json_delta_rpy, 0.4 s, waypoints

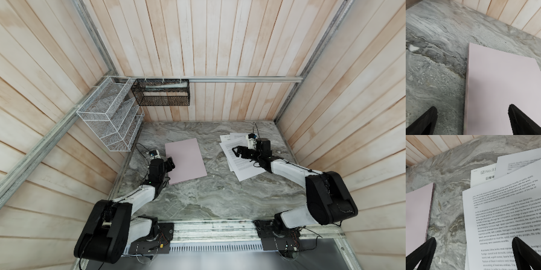R 399 -177 98, 67 44 -60, 16 -87 -46, 93. L 346 288 75, 86 7 -51, 24 -93 28, 84. Camera -50 62 802, 63 -1 -77, -2 -100 0

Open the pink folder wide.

{"right": {"position": {"x": 8.8, "y": 59.2, "z": 6.4}, "rotation": {"roll": 10.7, "pitch": 8.7, "yaw": 10.2}}, "left": {"position": {"x": 1.4, "y": -7.2, "z": 1.2}, "rotation": {"roll": -5.6, "pitch": 3.2, "yaw": 3.2}, "grip": 0.84}}
